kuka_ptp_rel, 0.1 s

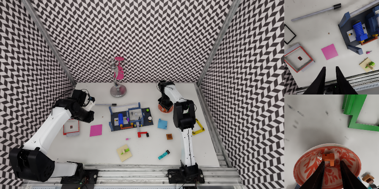R joints 11 133 115 -74 6 61, 440 -236 42, -2 -12 -99, -76 -65 10, 39. L joints -7 79 73 -68 2 8, 286 265 166, 25 -6 -97, -26 -97 0, 24. Camera -107 -60 880, 63 0 -77, 0 -100 -1

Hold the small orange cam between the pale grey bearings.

R: PTP_REL {A1 0.00, A2 0.00, A3 -0.96, A4 1.10, A5 0.02, A6 0.03}
R: GRIP(39.9)
L: GRIP(24.4)
